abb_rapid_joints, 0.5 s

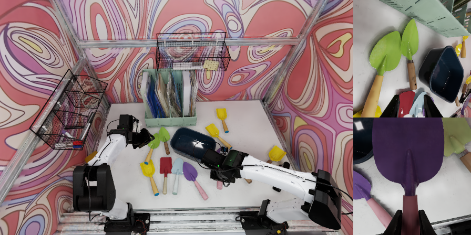R joints 56 81 59 -64 13 68, 170 -122 102, 22 -6 -97, -23 -97 1, 21. L joints -1 89 62 -35 30 -26, 360 216 124, 39 -51 -77, 18 -77 61, 31. Camera -102 69 872, 63 1 -78, -1 -100 -2
T_ROB_R: MoveAbsJ [55.7,80.8,59.1,-64.1,13.0,68.3], vmax, fine, tool0;
T_ROB_R: g_MoveTo 21.0;
T_ROB_L: MoveAbsJ [-0.6,89.4,61.6,-35.1,30.4,-26.3], vmax, fine, tool0;
T_ROB_L: g_MoveTo 30.8;

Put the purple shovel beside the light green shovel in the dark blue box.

T_ROB_R: MoveAbsJ [50.7,87.2,72.9,-70.0,13.5,45.2], vmax, fine, tool0;
T_ROB_R: g_MoveTo 6.3;
T_ROB_L: MoveAbsJ [-0.9,89.9,60.8,-34.6,31.4,-26.7], vmax, fine, tool0;
T_ROB_L: g_MoveTo 30.6;
